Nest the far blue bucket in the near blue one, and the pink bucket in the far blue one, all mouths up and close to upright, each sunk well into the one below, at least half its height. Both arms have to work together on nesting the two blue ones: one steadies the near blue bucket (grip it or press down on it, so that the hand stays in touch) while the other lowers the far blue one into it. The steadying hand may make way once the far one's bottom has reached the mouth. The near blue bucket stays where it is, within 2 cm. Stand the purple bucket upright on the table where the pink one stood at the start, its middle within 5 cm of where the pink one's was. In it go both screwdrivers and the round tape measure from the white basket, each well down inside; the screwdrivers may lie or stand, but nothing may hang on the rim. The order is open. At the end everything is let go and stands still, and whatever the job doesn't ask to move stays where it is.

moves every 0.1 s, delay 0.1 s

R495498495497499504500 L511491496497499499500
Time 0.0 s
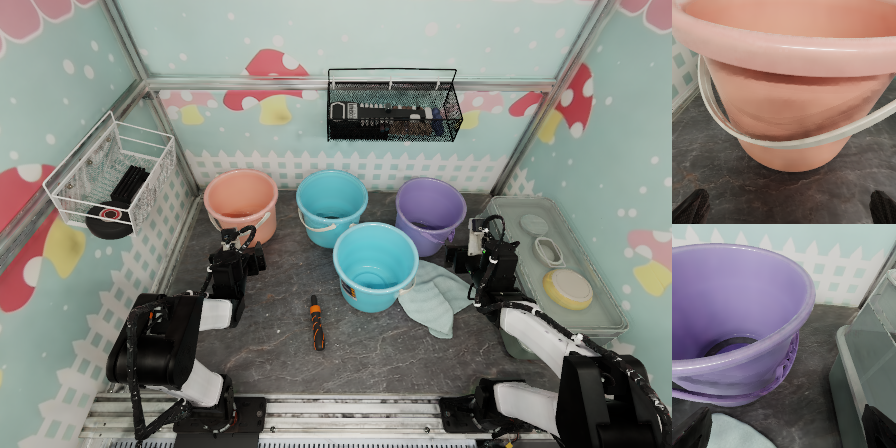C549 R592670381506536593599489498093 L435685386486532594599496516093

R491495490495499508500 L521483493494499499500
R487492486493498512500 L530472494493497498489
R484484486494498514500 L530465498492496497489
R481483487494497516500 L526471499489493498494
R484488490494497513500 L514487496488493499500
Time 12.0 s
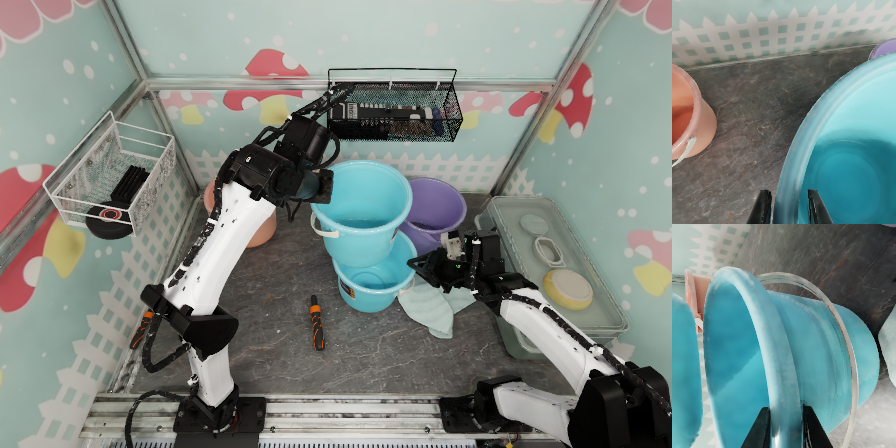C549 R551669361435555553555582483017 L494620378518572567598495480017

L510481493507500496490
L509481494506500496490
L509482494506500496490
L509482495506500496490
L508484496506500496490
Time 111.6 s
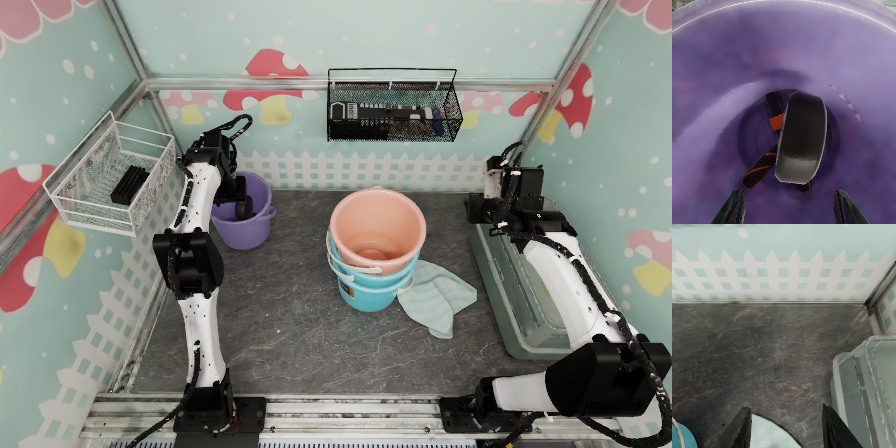C549 R590640390501558582600500499042 L428661417495588548600501510049

L505456481509501500500
L505466473504501500500
L505473480504501500500
L505481486
L504489492
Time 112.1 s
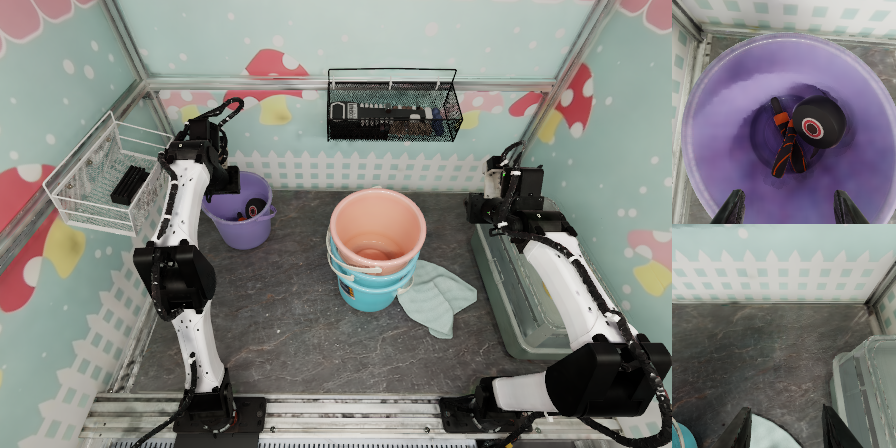C549 R590640390501558582600500499042 L428651411494585552600501510049

L504494496
L503495497
L504494497
L503492497
L502491498
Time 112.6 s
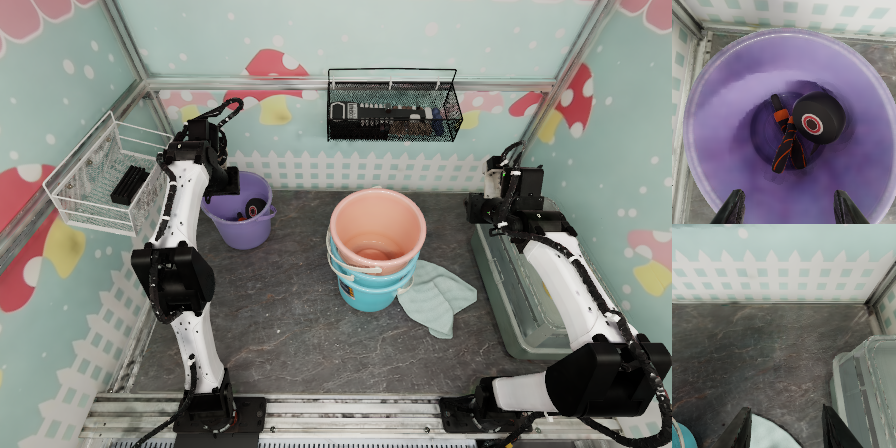C549 R590640390501558582600500499042 L428651410494585552600501510049

L501492499
L501496501
hold
L500502502
L500502502
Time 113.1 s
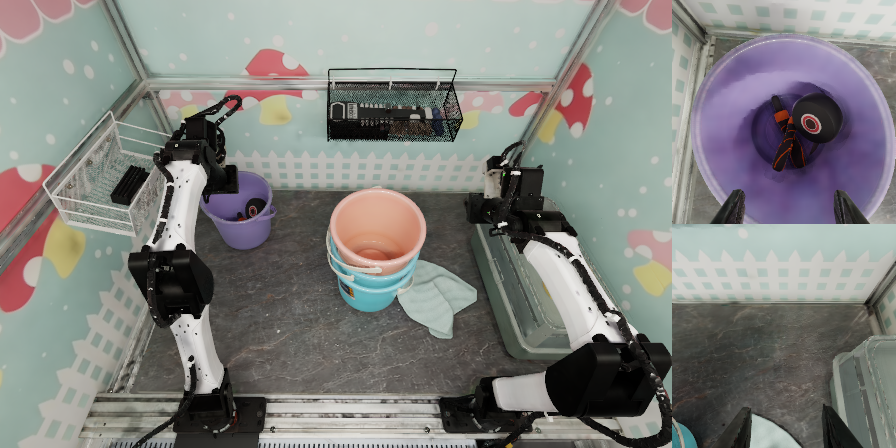C549 R590640390501558582600500499042 L428649410494584553600501510049

L501502502
L500502502
L500502501
L500503501
L500503501
L500502501
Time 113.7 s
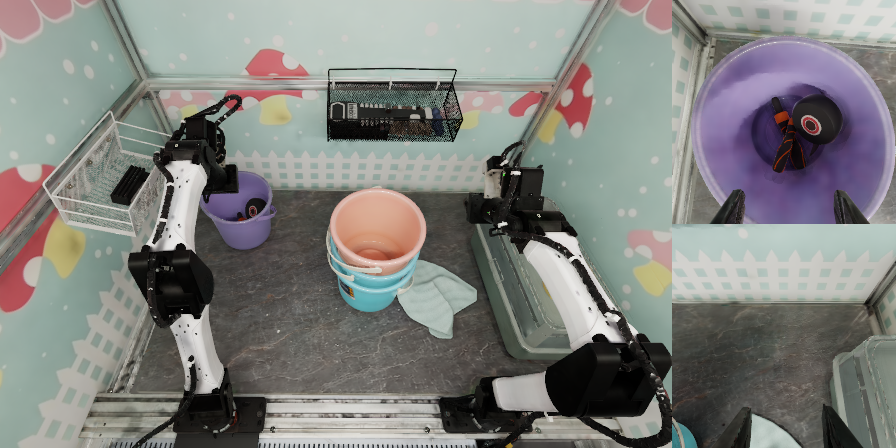C549 R590640390501558582600500499042 L428649410494584554600501510049

L500503500
L500503500
L500503500
L500502500
hold
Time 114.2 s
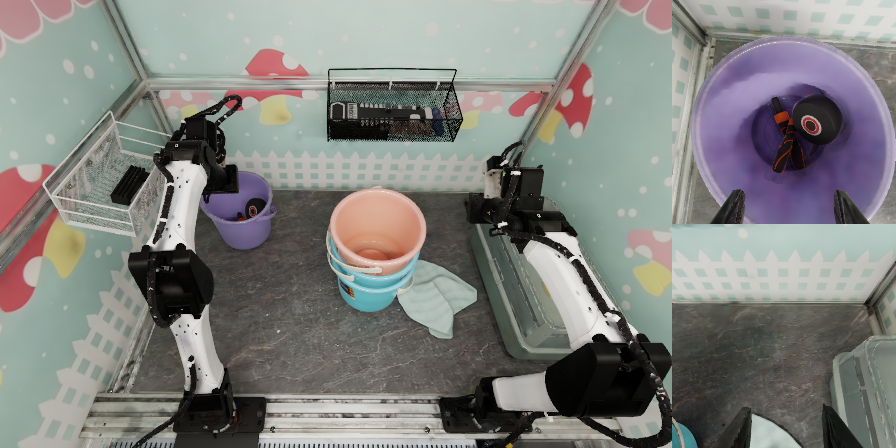C549 R590640390501558582600500499042 L428649410494584554600501509049

hold
hold
hold
hold
hold
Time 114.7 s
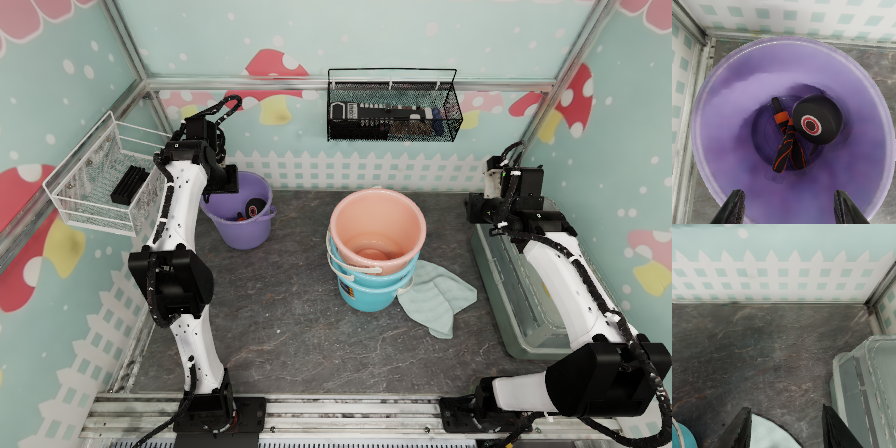C549 R590640390501558582600500499042 L428649410494584554600501509049

done
